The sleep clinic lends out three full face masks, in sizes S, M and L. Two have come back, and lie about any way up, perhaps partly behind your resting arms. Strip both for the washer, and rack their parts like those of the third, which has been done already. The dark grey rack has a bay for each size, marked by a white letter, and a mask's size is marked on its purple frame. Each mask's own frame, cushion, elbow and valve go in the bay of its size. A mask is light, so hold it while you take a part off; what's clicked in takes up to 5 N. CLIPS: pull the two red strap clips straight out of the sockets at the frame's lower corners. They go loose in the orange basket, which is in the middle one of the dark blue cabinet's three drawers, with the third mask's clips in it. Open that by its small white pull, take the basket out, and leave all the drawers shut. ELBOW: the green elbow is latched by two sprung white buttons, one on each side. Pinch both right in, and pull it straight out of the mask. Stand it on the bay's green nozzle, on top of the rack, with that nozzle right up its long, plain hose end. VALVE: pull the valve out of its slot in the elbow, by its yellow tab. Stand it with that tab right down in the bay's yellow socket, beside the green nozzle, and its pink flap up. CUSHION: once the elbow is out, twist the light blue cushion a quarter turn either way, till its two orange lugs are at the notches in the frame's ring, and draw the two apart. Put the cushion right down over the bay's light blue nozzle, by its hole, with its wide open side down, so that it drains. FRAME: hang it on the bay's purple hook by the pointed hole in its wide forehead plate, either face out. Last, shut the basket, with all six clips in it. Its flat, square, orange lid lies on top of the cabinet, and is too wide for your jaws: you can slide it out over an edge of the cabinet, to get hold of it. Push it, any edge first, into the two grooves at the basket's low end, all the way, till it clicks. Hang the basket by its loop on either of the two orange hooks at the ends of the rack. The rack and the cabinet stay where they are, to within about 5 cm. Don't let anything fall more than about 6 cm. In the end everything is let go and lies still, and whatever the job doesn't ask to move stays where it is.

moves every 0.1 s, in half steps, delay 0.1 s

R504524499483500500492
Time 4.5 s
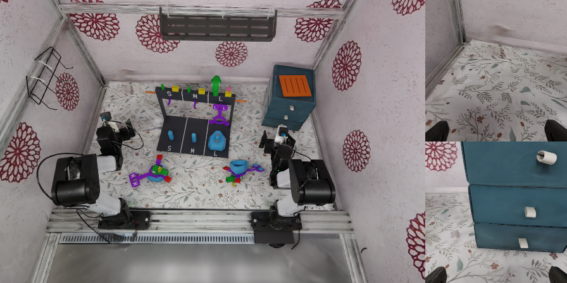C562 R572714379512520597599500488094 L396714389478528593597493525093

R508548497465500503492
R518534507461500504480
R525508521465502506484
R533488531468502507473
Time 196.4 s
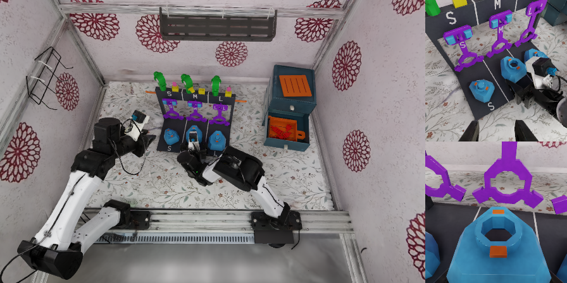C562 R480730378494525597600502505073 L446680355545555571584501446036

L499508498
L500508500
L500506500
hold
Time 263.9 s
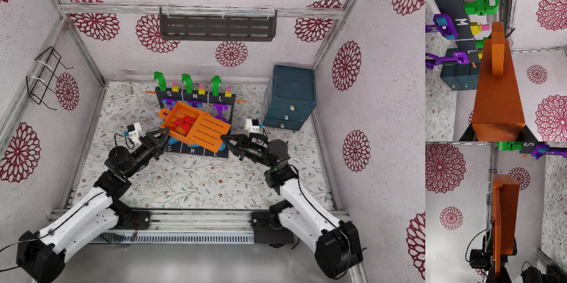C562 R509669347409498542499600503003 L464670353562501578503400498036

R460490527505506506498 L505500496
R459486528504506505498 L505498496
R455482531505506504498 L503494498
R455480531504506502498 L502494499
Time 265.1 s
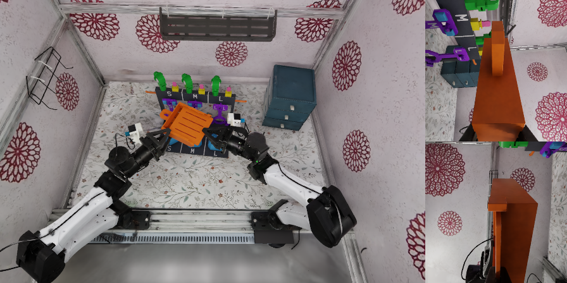C562 R494669353410496543497600502003 L465671353564501577504400498036

R496490505
R498494507
R499498506
hold
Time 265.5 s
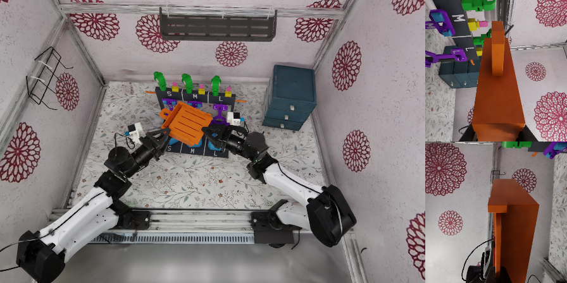C562 R494668354410495543497600504003 L465670353564499577503400497036

hold
hold
R501500502500500500516
R501500502500500500516
R500500500500500500513
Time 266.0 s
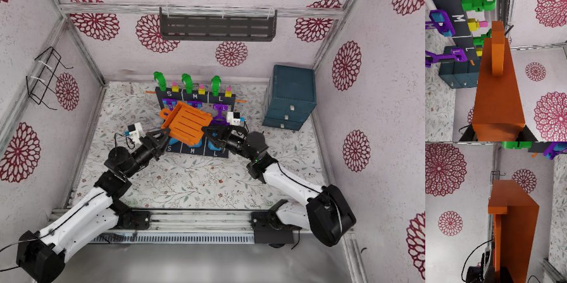C562 R494668354410495544497600504011 L465670352564499576503400497036

R499500496 L497502502
R498500494 L495502504
R498500494 L495502504
R503500498 L488500511498492501490
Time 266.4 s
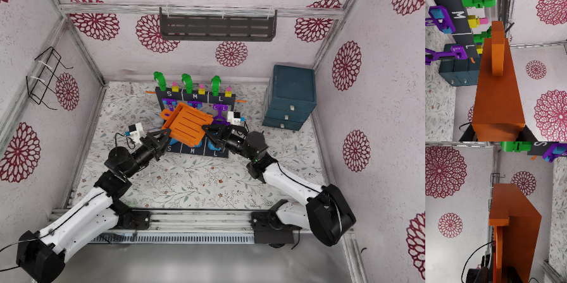C562 R494668355411496544497600504018 L466670352565500576503400497036

R508500504500500500500 L480498517500490500490
R510500507500502500500 L473496520500488500490
R512500509 L469494523500486500490
R509500506 L478494517500488500490
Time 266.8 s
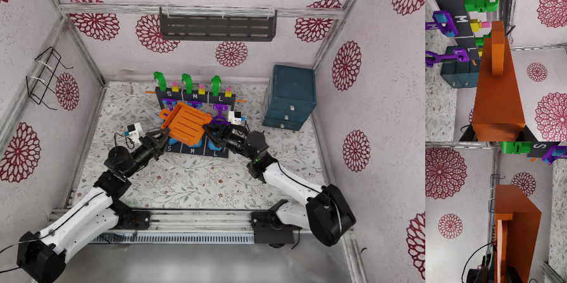C562 R495668356411496545497600504018 L464671353563501577504400498036

R504500502 L486494511502492499490
L490496507
L492496506
L492496506
L492496506
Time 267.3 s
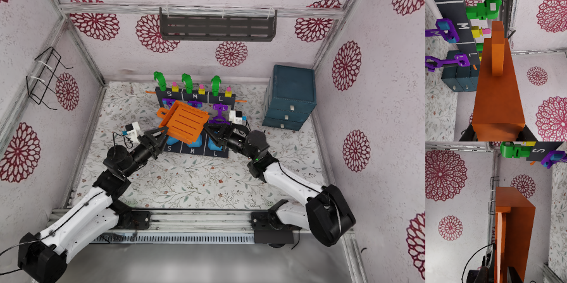C562 R495668356411496546497600504018 L463671354562501579504400498036

L492496506
L494496505
L495496504
L498496501
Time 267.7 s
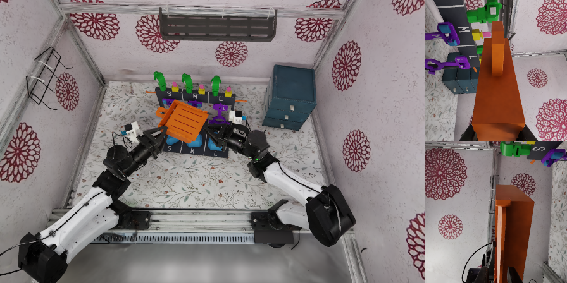C562 R495668356411496545497600504018 L462671355560501580504400498036

hold
hold
hold
hold
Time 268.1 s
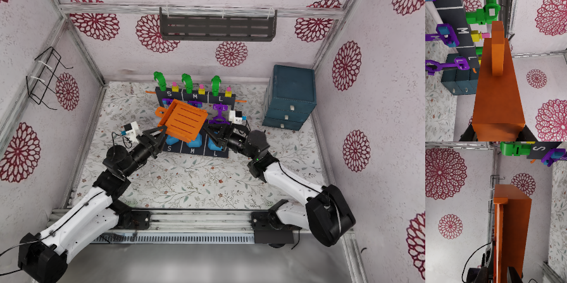C562 R495668356411496545497600504018 L462670355560500580503400498036

hold
hold
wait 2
R500500500529504486500
R500500500559508471500
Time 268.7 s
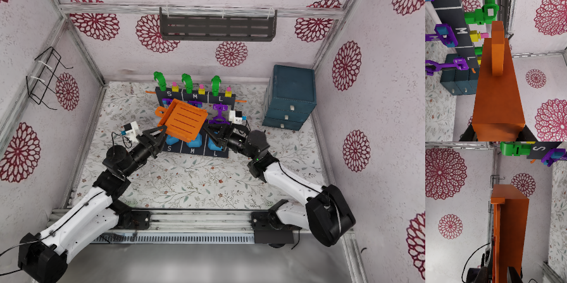C562 R495668356411496545497600505018 L462670355560500580503400497036

R502500499585510457500
R502500499603510448500
R502500499613512444500
R502500499616512441500
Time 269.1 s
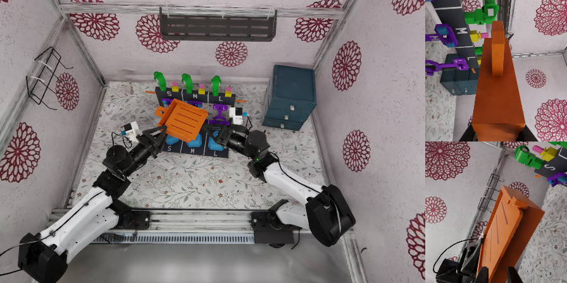C562 R495668356411495546516590540018 L461670355560500580503400497036

R502500499607510446500
R502500499596510451500
R500500497574508462500
R502500499556506471500
